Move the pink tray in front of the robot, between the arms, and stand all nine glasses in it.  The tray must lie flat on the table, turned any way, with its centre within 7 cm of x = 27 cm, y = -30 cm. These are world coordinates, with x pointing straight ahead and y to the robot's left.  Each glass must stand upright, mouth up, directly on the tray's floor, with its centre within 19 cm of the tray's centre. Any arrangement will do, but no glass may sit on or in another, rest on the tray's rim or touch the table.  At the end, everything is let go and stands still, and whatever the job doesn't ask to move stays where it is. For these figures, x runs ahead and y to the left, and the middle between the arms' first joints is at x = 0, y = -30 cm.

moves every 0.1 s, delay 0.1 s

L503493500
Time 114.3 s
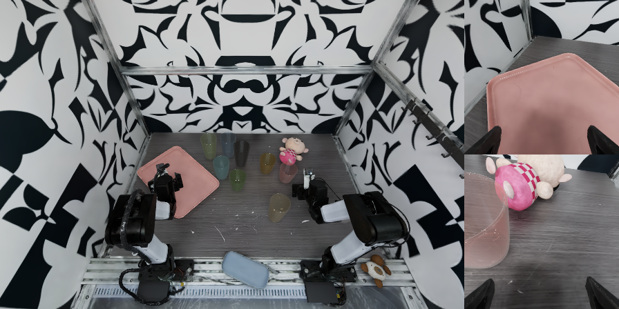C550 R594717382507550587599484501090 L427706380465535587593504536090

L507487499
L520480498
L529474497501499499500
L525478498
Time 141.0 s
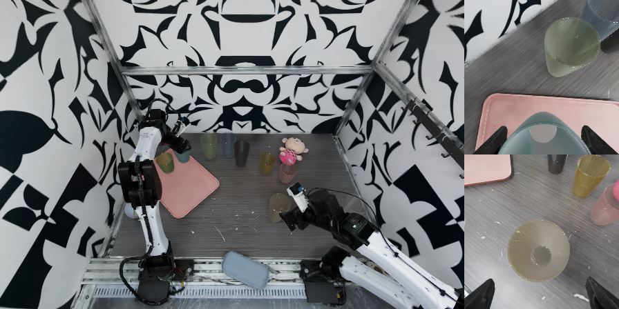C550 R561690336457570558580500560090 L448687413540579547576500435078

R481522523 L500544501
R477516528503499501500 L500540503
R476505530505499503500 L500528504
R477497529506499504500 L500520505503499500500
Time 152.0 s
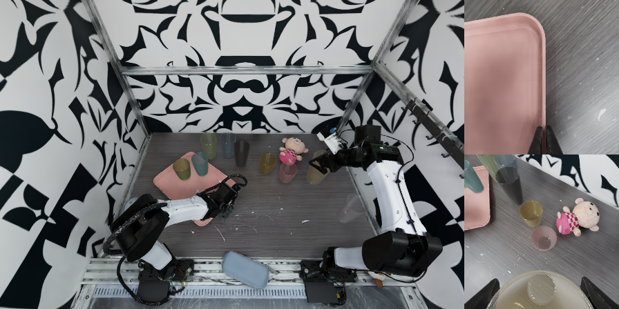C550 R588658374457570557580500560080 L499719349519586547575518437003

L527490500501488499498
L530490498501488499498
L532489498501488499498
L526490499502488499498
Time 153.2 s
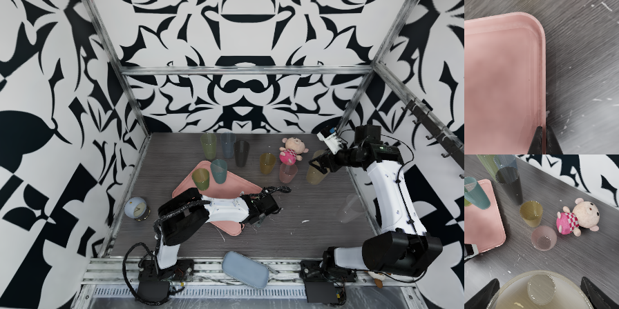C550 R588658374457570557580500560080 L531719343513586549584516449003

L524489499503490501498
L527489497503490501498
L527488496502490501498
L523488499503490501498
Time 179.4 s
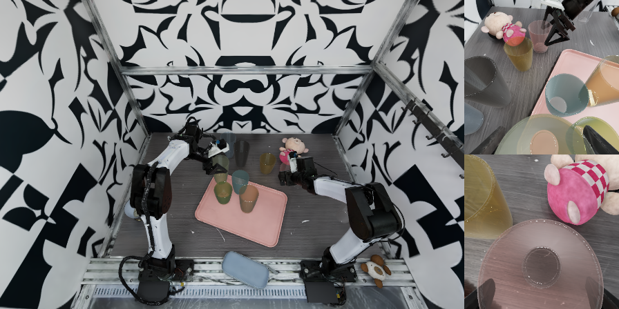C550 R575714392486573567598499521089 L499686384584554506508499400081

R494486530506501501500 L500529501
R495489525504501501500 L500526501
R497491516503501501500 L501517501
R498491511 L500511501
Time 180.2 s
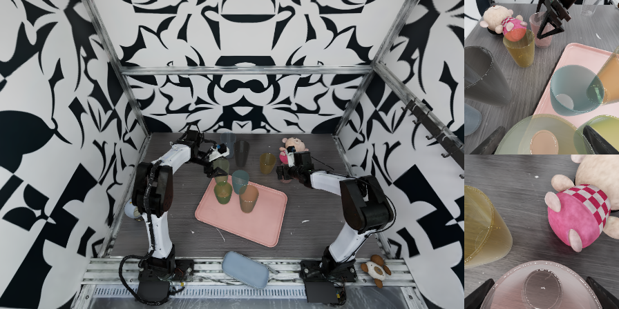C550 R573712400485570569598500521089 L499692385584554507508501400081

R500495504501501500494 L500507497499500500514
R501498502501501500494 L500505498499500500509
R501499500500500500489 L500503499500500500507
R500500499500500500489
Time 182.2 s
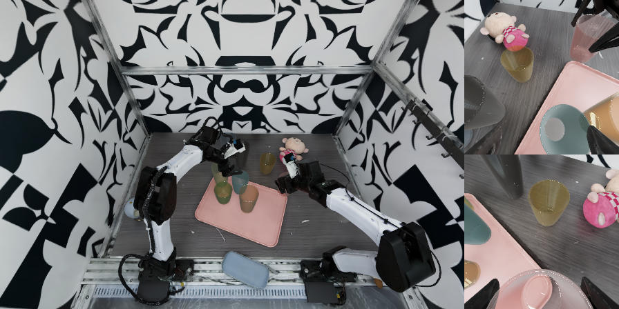C550 R561694370467569564589499546081 L517684383580559514521495402090

R474513455499485500500 L526474521502474503500
R475513457499486500500 L527476524503473502500
R475513458499487500500 L530477528505472502500
R479511463500489500500 L527482530505474501500
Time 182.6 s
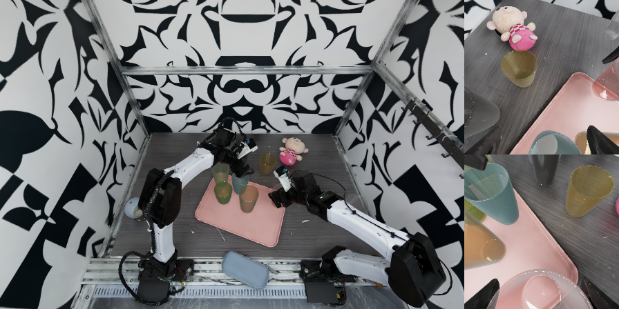C550 R551698356457570557580500560081 L528682383573564526538494408090

R485508471500494500500 L526496533504473502500
R490506478 L524507536503471502500
R493504484 L518506534504474501500
R498503490 L515504532505476500500
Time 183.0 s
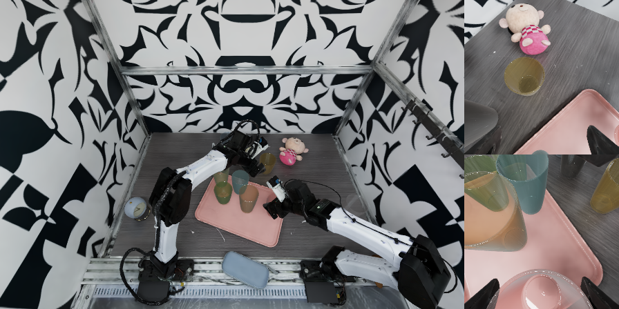C550 R546700348454571553575500566081 L537689386562569537555495417090

R501502496 L510499532506478499500
R502500498 L509495532507479498500
R501500497 L508494530507482498500
R501500497 L508493526507484498500
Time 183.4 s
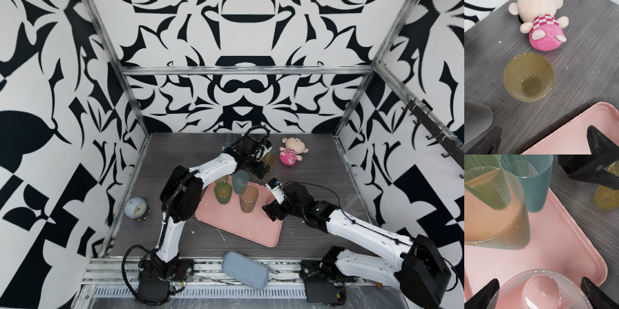C550 R546700348455571554576500564081 L541696390554571544566496425090

R501500497 L505487523507488497500
R500500497 L504485522508490497500
L504485522508491497500
L505487522508492497500
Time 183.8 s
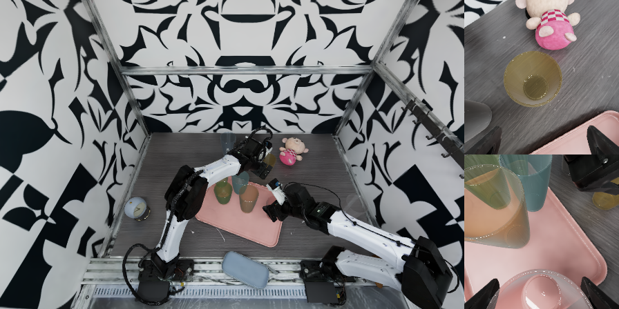C550 R546700347454570554576500564081 L542698392551572547570497429090

L506489520507492497500
L505489519507493497500
L505487519507493496500
L505483519508493496500
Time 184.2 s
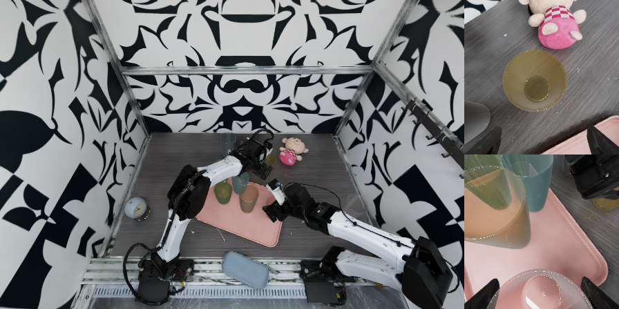C550 R546700347454570555576500565081 L542701392549573548572497430090

L504481519508494496500
L504480518508494496500
L503481517507494497500
L503481517507494497500
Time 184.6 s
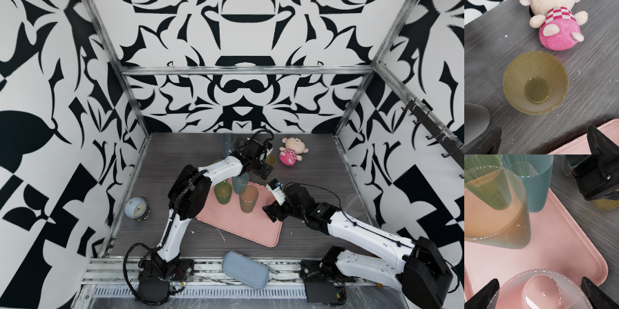C550 R546700347454570555576500565081 L543701393549572549572497431090

L503481516507495497500
L502484513506496497500
L501489509504497498500
L500494505502498499500
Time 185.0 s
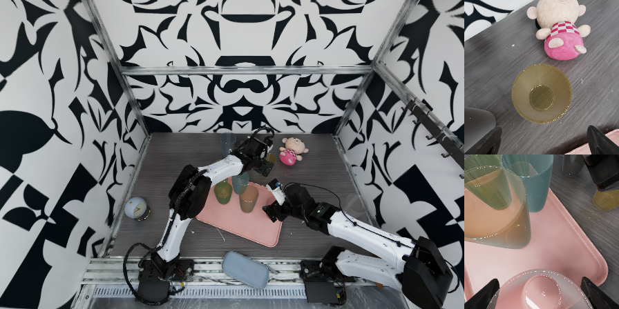C550 R546700347454570555576500565081 L543698397549568554575499434090

L500496502
hold
hold
hold
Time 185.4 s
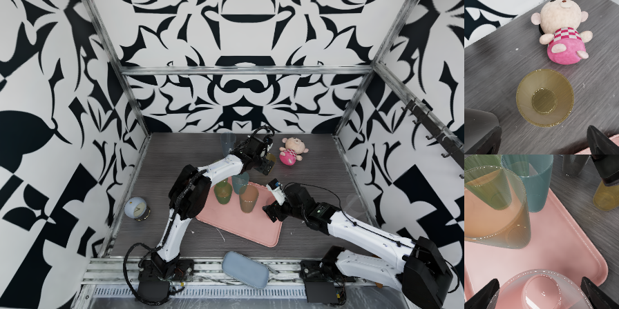C550 R546700347454570555576500565081 L543697397549567556576500435090

L502505502
L505510504
L510519510
L514528514
L518528519
L521525522
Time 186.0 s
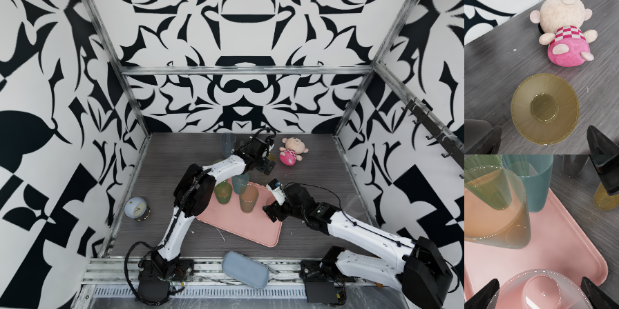C550 R546700347454570555576500565081 L547704402548568555576500435090

L521514522
L518507519
L511506511
L506507506497501502500
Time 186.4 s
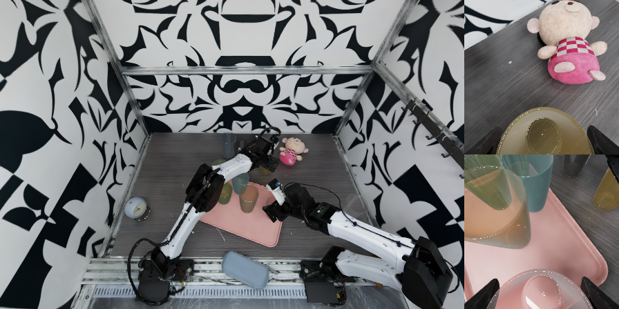C550 R546700347454570555576500565081 L555705410551564558576500434090

L499511499496501503500
L497513496496501503500
R499506501 L496513495496501503500
R498513502500499501500 L496512495496501503500
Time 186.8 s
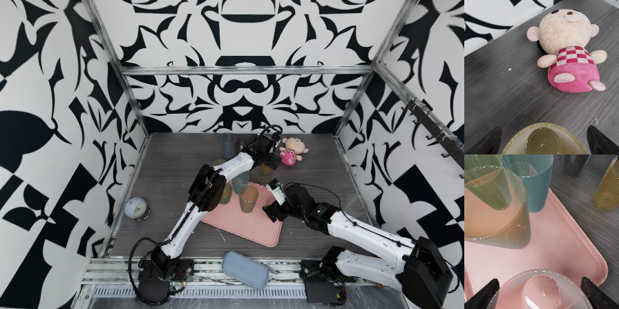C550 R546700347454570555576500565081 L556705411551564558576500434090

R497521502 L496512495496501503500
R497526503 L496512495496501503500
R496521504 L497510496497501502494
R496513506 L498507497498501502494
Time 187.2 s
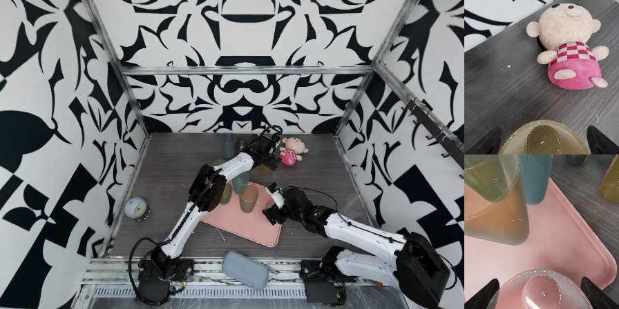C550 R547709346455572553576500565081 L555707410549566556575499434088

R495503506503500502500 L499503498499501501489
R495499505503499502500 L500502498499500501489
R497499504 L500493499500500500489
R498501503 L499484499500500500494
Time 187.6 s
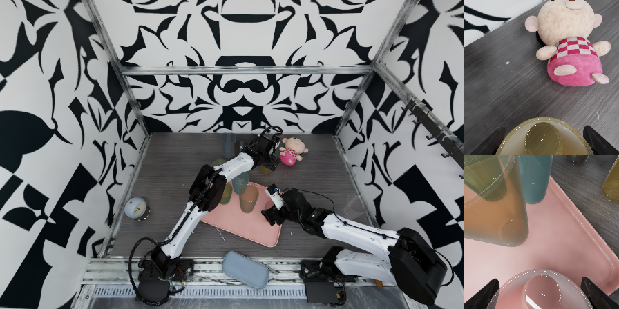C550 R546709347454569555576500565081 L555707410549567556575499434081

R499502502 L498470499500500500494
R500503501 L499455499500499500494
R500503501 L500449501502499498504
R500502500499500499514 L497446499502498498500
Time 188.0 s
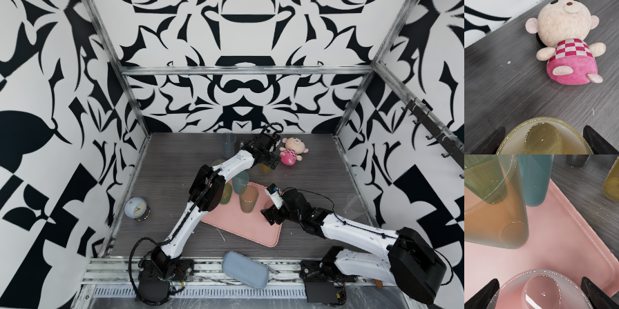C550 R545709348453569555576500565081 L555699410549568555575499434081

R500501500499500499510 L491453494
R499499500500500500508 L487449491
L489452494501497499500
L486445490503497498500
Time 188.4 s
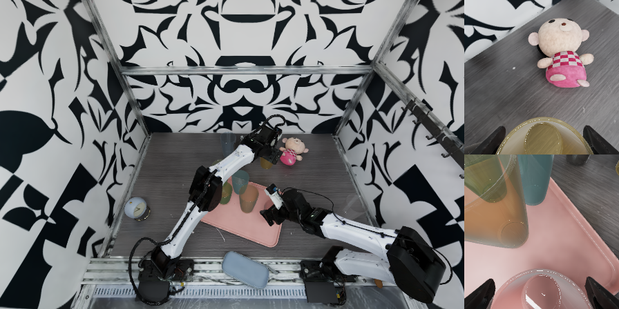C550 R545710348453569555576499565089 L554692408547570553575499434081

L481441486503496498500
L475434483504496497500
L479438487505496496500
L475443483505496496500
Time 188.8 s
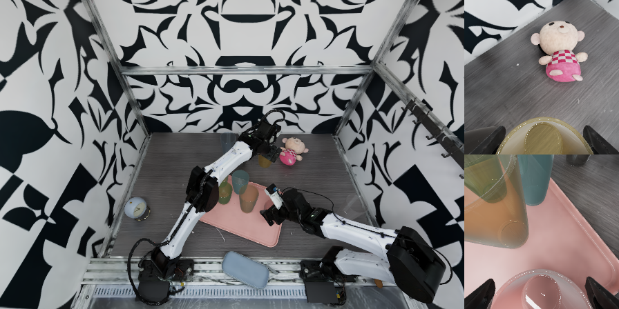C550 R545710348453569555576499565089 L550682404547571553576499435081

L471452480504495497500
L465458476503495498500
L474457485505495497500
R501495499 L472457486507495495500
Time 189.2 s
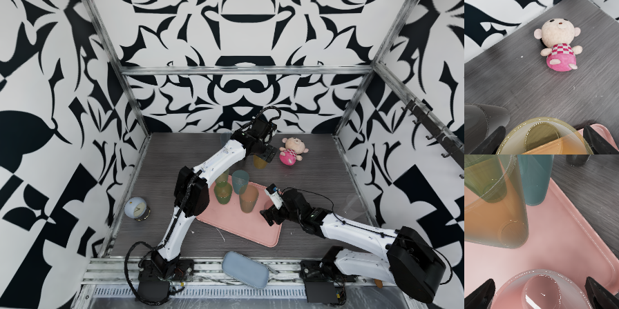C550 R545710348453569555576499565089 L542676396545573552577499436081

R502491498 L467462484507494496500
R503488497 L460468477505494497500
R503489497 L469465487507494495500
R504487496 L470463488509494494500
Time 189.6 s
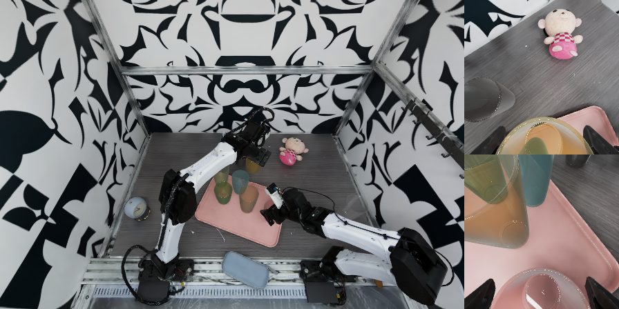C550 R545707348453569556576499565089 L533672388542574552578499438081

R505485495 L469467486509494494500
R505481494 L462473480507494495500
R505484495 L470472487507495495500
R505482494 L470470487508495495500
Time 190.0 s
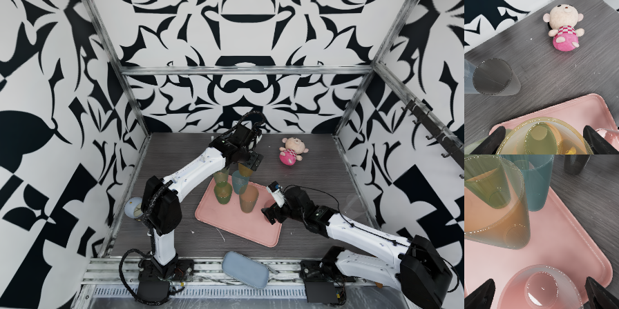C550 R546701347453568556576499565089 L524670381542573554580499440081

R506480493498501498500 L469473485507495495500
R506472493 L462479478506494496500
R505477494 L469478484506495496500
R505478495498502499500 L469478484506495496500
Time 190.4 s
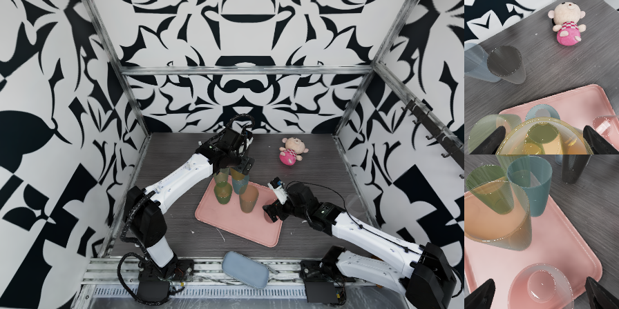C550 R546694347453567557576499565089 L516667375542572556581499441081

R504478497497502498500 L467481482506495497500
R503471499497503498500 L461486476504494498500
R502476500498502499500 L468485482504495498500
R499487508497503498500 L468487481504495498500
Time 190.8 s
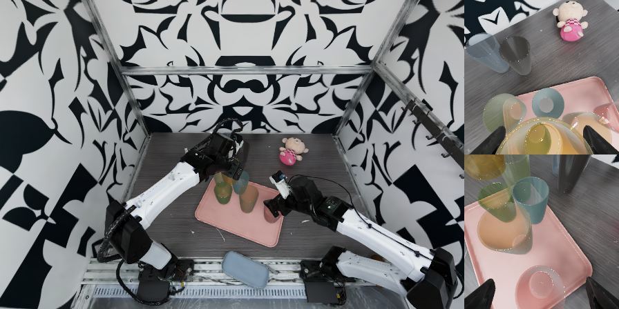C550 R546684348453566558577499564089 L507664368541570558582499443081

R497497516495503497500 L465494479504495499500
R493495525496504498500 L459501473502495499500
R495492521498503499500 L467497479503496499500
R493493524 L470500481503497499500
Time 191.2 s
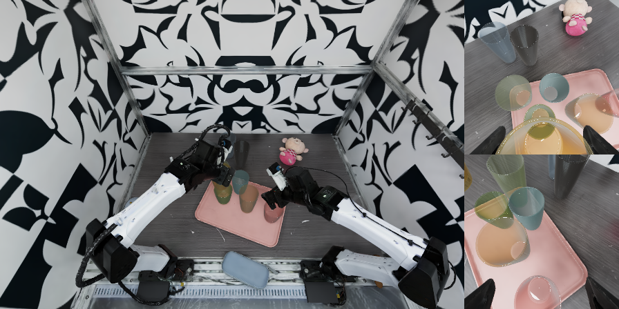C550 R544681353456569557579499562089 L497664361539570560584499446081

R490496529500502500500 L472509480503497499500
R487499536 L467518476502497500500
R488498528501501501500 L475511482503498499500
R486496530502501503500 L482513489504499499500
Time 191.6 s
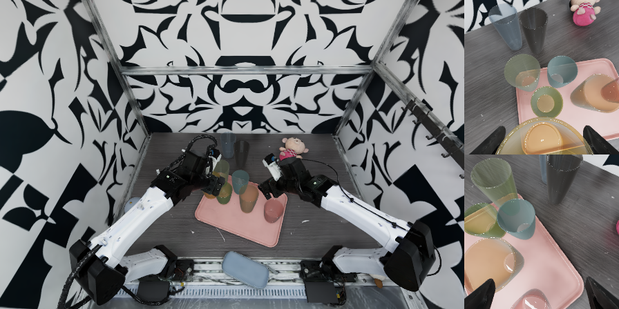C550 R541682364460572557581499558089 L487669353537570561586498450081

R484496533502501503500 L487522492504499499500
R481497542502501503500 L486534492504499499500
R481500544502501503500 L490526496505499498500
R481500543502501503500 L496513503507499497500
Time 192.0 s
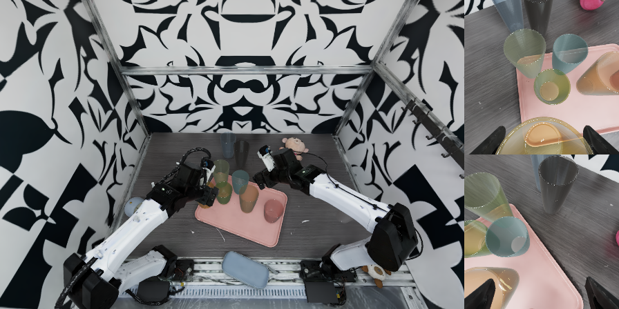C550 R537683375462572558583499556089 L482681348534573559587499451081

R481500542503501503500 L501504508508500496500
R481499543503501502500 L502499509508500496500
R481500543502501502500 L501496507507500497500
R482501543502501502500 L501491506507499497500
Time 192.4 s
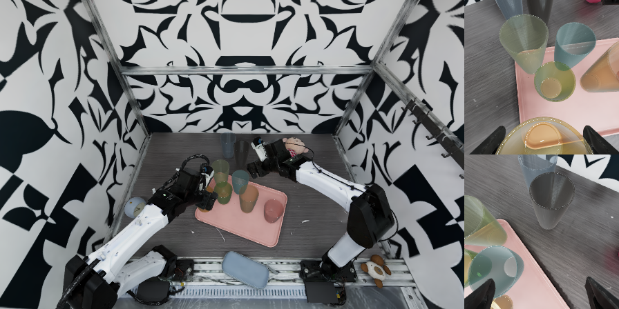C550 R532685387463571559584499554089 L482685348535572559587498451081

R489500529 L500491506507499498500
R491501525 L500492505506499498500
R491500522501500501500 L499493504506499498500
R489500525 L499494504505500499500
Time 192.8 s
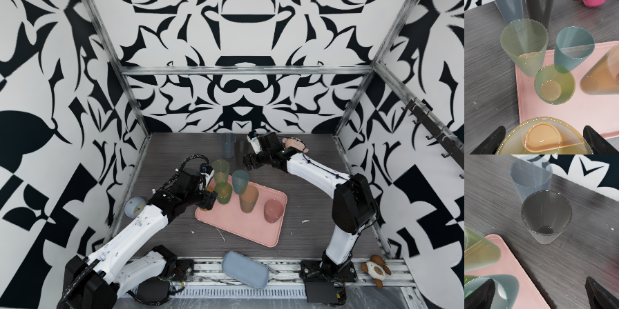C550 R528686397463570561585499552089 L483684349536570561587498451081

R491503521 L499496503503500499500
R495505516499500500500 L499498503
R497504512 L498500502
R498504509
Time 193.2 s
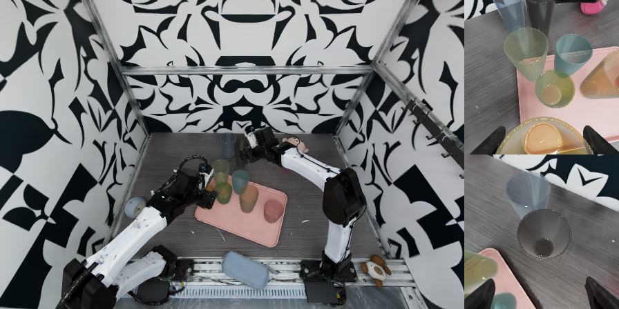C550 R524686405463569563586499552089 L483682350537567564587499451081

R498505507
R498506507
R498506507
R498506508
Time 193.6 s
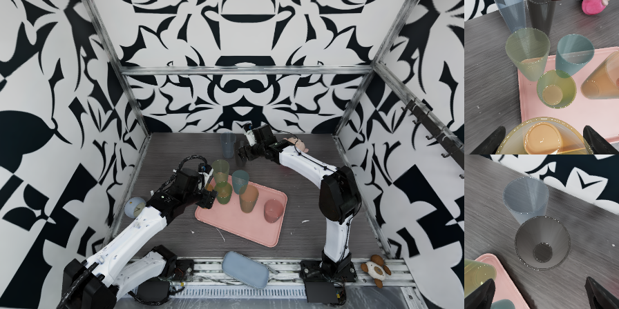C550 R523686408463568563586499551089 L482682350537567564587499451081

R499505506
R500505503
R501504500
R501504499
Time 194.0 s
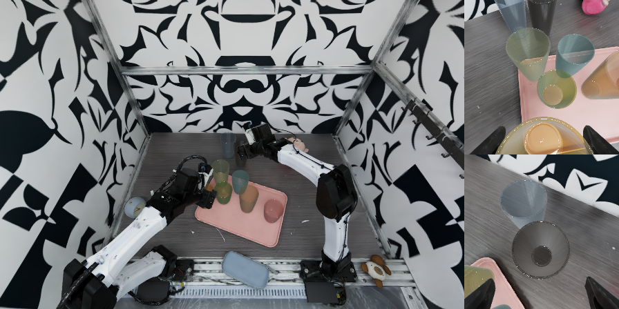C550 R523686410463569563586499551089 L482682350537567564587499451081

R501504499
R500504499
R500503499
R500503499
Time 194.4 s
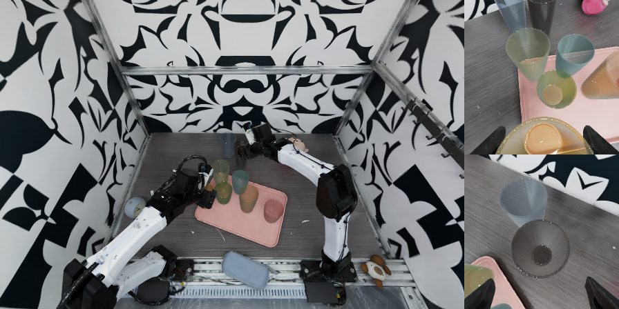C550 R523687409463569562586499552089 L482682350537567564587499451081

hold
hold
hold
R499505503
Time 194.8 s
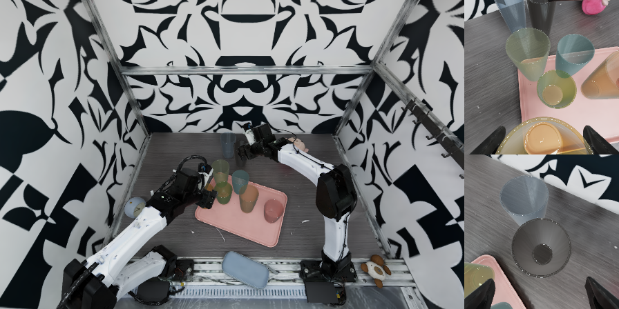C550 R523687409463570561585500552089 L482682350537567564587499451081

R497509506
R493519513
R489524519
R484522527 L500507500
R482517531503501502500 L501513500
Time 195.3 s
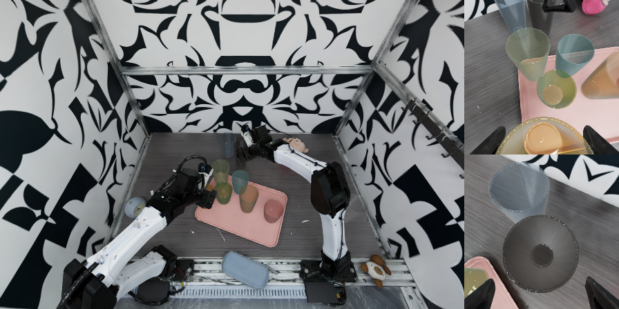C550 R521697413464573559585500552089 L482683350537568564587499451081

R482505531504501502500 L501527501
R483498528505501502500 L503533504
R490494518504501502500 L504523505503499498500
R494496511 L505521508505499498500
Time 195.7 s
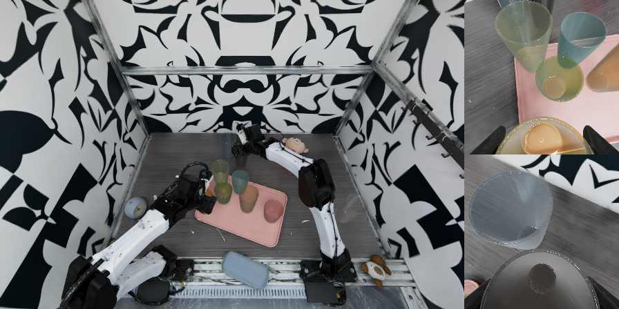C550 R515699423463569562585500552089 L481695348535572560587499451081

R496500507 L507521510506499496500
R497501506 L506525509505500497500
R499503502 L505525508504500497500
R501503499 L507512510505500497500
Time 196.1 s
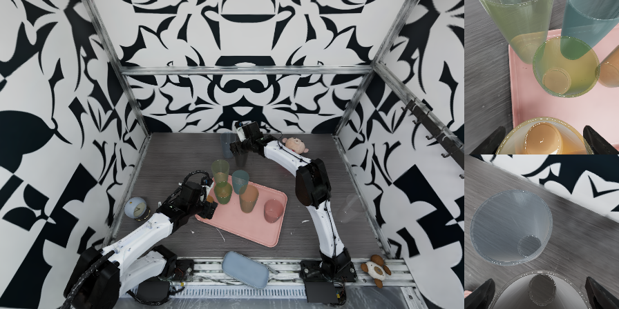C550 R514698424462569562585500552089 L481706348535572560587499451081

L507504511506499496500
L505500508505499497500
L504500505503499498500
R501501500500501499494 L503500502
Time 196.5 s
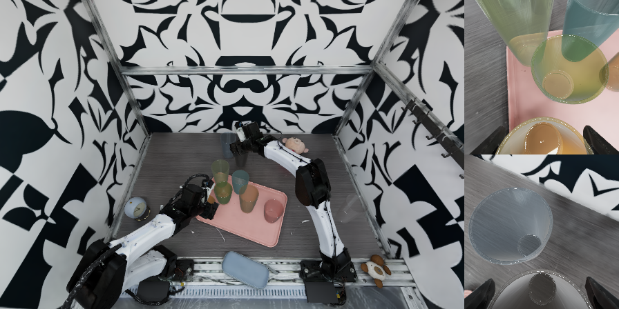C550 R514698424462569562585500552089 L482707350537568564587499451082

R501501500500501499494 L502500502
R500501500500501500489 L502500502
R500500500500501500489 L501500502
R502493497500500500489 L501500501500499499514
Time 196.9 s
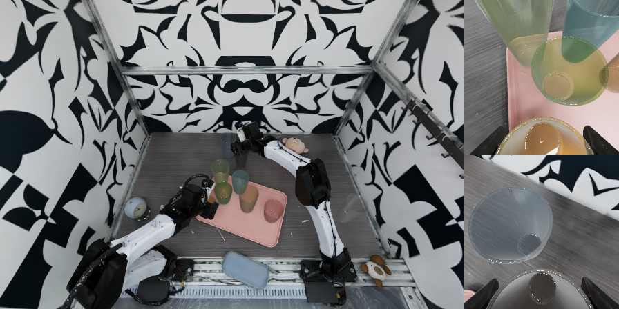C550 R514698424463569562585500552082 L482707350537567564587499451082

R504485495500500500494 L500499501500499500509
R507472489500500500494 L500499501500500500507
R510459484500499500494
R511453481500499500504
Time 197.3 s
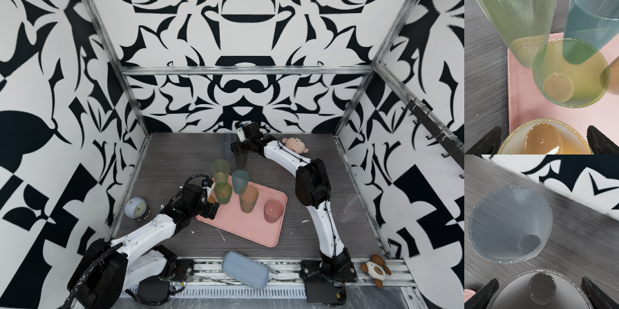C550 R515698423464571560585500552082 L482707351536567564587499452090

R512441481
R511430481504498503500
R511424481505497503500
R508433486506497503500
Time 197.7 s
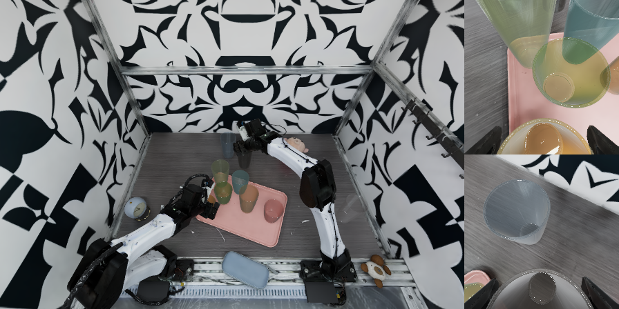C550 R518690417465574558585500552082 L482707351536567564587499452090

R508434485506496504500 L500495498
R510437482504496503500 L500491497
R512434479503495503500 L499486496
R509440483504496504500 L499486497
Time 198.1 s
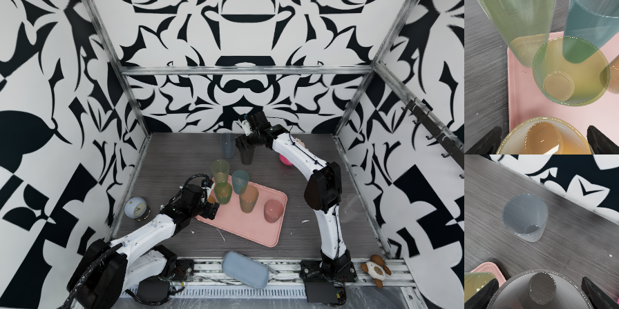C550 R520678415464574558584499554082 L482706350536568564587499452090

R510437479505495504500 L499481497
R510437475504495504500 L498479495
R511434473504494503500 L497475494
R508442477504495504500 L498480495
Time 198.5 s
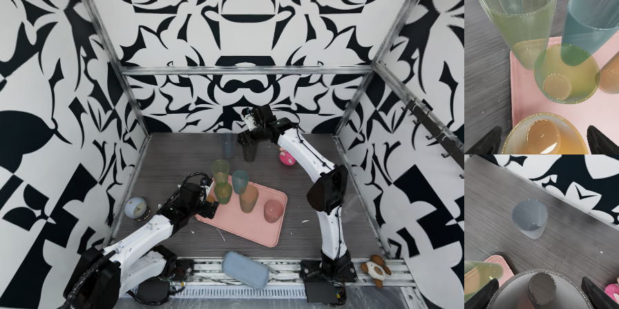C550 R522669411463573557583499556082 L482702350537567565587499452090

R508448468504495504500 L497476494
R508456459503494503500 L496472492498499501500
R507458451502494503500 L496462492
R504463447503494503500 L498458498499498501500
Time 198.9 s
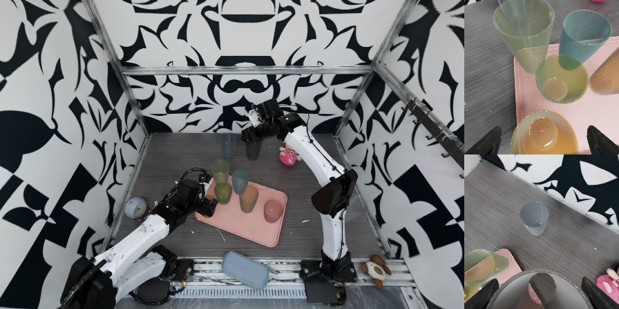C550 R526658403461573557582499557082 L482692349537565566587499451090

R499470444503493504500 L498462503498497502500
R497478444503493503500 L498467507497497502500
R497479463504495504500 L497481503496497502500
R497478467505497505500 L499487513496497502500
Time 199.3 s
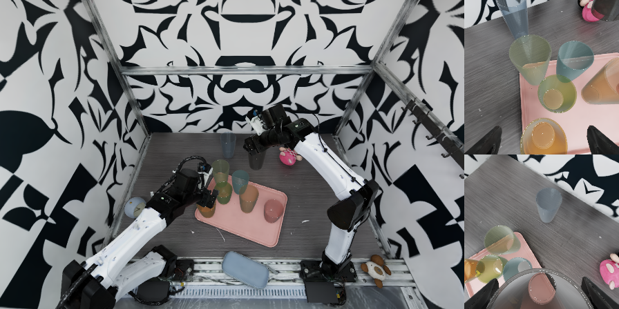C550 R526655388459574553578499562082 L483680352537565567588499452090

R498479465505498505500 L501490524497497502500
R498481455504497505500 L504487536498497501500
R498478464505498506500 L503487528
R499475466506498506500 L505485529502499499500
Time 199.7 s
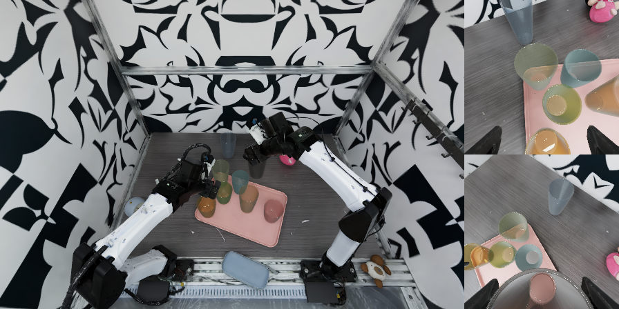C550 R525654375456575550575499566082 L484678360532569564590499456090

R500478466505499506500 L507485535503499499500
R499483458504498505500 L509487545503499499500
R500484466504499505500 L507489536503499499500
R501483466504499505500 L508489535504500498500
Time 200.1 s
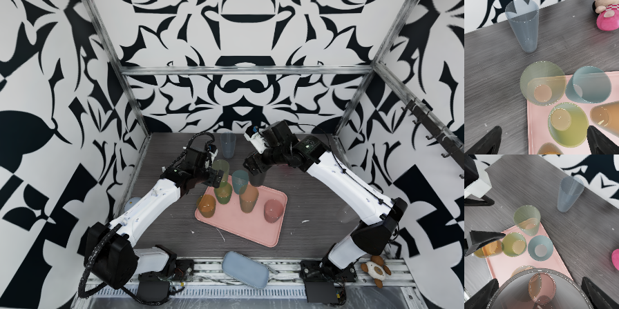C550 R524652363453573550572499569082 L486678371530570564591499458090

R502484465503500505500 L508488538504500498500
R502487457502499504500 L510488547504499498500
R502488465502499504500 L507490537504499499500
R505490466502500504500 L507490536504499499500
